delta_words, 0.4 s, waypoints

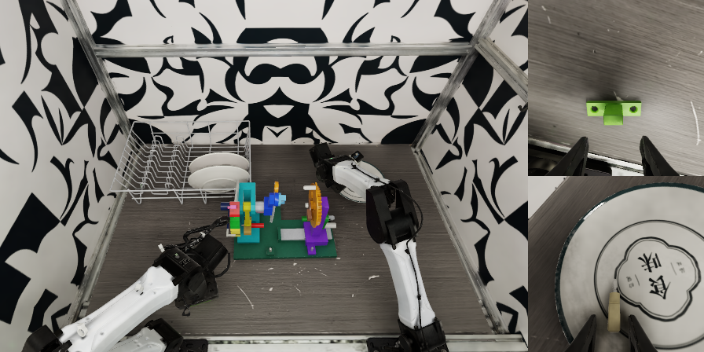R 290 860 683, 47 74 48, 57 16 -81, 28. L -160 820 256, -4 99 13, 95 0 30, 46. Camera 887, 1 78 63, 100 -1 0

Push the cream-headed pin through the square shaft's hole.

R right 1 down 2 tipaway 0 close 1 L right 0 open 1
